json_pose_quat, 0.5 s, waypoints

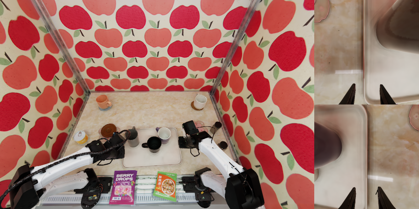R 210 -219 68, 28 18 -94, 6 -98 -18, 35. L 156 163 65, 31 -14 -94, 5 -98 17, 36. Camera -126 -50 868, 64 -1 -77, -1 -100 1
{"right": {"position": [0.210, -0.219, 0.068], "rotation": [0.091, -0.985, -0.016, -0.143], "gripper": 0.035}, "left": {"position": [0.156, 0.163, 0.065], "rotation": [0.079, 0.984, 0.040, 0.154], "gripper": 0.036}}

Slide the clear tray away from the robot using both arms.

{"right": {"position": [0.216, -0.211, 0.023], "rotation": [0.090, -0.986, -0.012, -0.143], "gripper": 0.036}, "left": {"position": [0.167, 0.161, 0.018], "rotation": [0.077, 0.985, 0.030, 0.154]}}
